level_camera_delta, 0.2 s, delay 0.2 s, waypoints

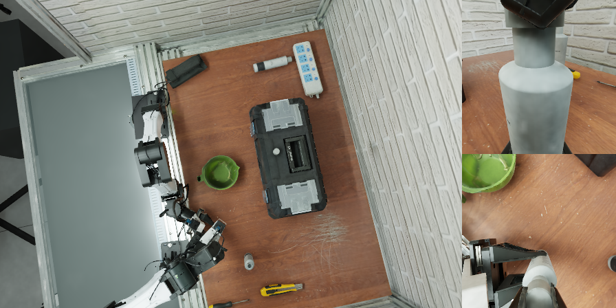R -72 1157 -129, 27 88 39, 82 1 -58, 20. L -70 1260 -123, 88 2 -48, -48 0 -88, 32. Camera 1332, -1 99 13, 100 1 0

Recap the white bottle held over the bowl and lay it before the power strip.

R500511500501500499480 L500500500500500499468
